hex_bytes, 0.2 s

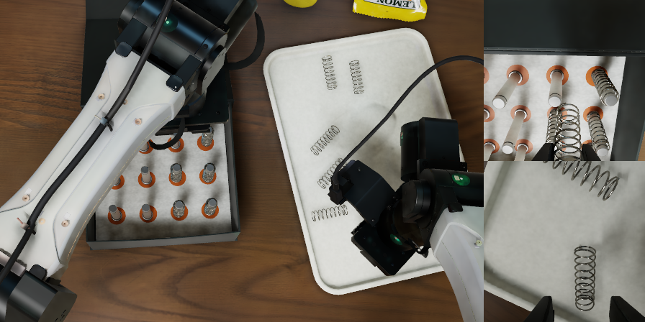R 263 807 101, -3 100 -3, 71 4 70, 29. L 4 728 235, 3 100 6, 100 -4 9, 14. Camera 872, 10 96 24, 99 -11 0

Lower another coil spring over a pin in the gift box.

8037F58007F780C801ABD800800800800800800FFF
